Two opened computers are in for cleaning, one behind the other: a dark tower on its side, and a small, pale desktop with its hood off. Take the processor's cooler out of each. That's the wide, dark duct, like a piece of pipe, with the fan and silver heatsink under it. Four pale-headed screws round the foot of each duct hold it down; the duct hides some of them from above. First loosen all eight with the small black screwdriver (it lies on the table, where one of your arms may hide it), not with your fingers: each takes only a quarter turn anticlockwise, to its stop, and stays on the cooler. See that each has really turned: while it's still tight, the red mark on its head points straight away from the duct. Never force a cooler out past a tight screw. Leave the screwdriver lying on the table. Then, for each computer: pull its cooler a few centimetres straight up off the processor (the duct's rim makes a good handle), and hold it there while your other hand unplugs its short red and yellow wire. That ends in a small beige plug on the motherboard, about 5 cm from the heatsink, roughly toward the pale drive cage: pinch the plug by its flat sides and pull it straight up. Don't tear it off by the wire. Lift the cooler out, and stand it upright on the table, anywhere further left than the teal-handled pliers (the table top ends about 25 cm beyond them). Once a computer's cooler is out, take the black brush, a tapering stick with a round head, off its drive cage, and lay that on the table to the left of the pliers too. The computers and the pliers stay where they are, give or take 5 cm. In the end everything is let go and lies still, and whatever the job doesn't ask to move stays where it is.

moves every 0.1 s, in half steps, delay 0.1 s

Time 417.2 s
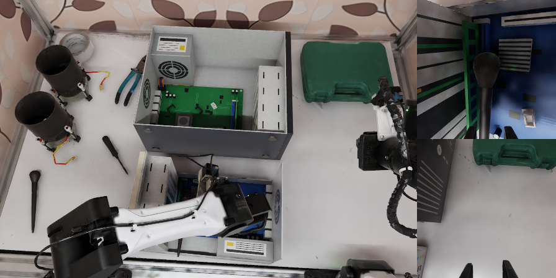C566 R577663319496581558600501505024 L482700290462589524590542490021

L484486501509500506500
L483490504507500507500
L483494504505502507500
L488496503502500506500
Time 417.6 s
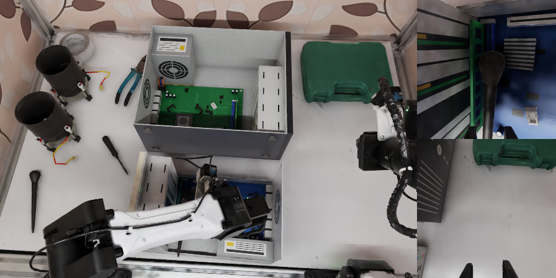C566 R577663319496581558600501505024 L481698290461588527590543491021

L494496502
hold
hold
L504500502
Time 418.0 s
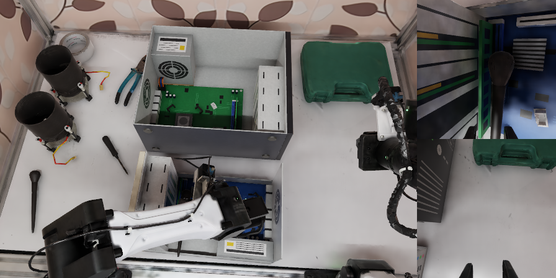C566 R577663319496581558600501505024 L480698290459587527589545491021

L504500502
L506500501
L506500501
L506500501
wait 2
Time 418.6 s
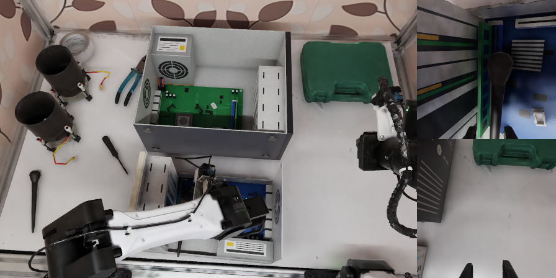C566 R577663319496581558600501505024 L480698291460587527589544491021

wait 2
L502512499
L502522499
L501528502
L499536503
L495540503
L492540503
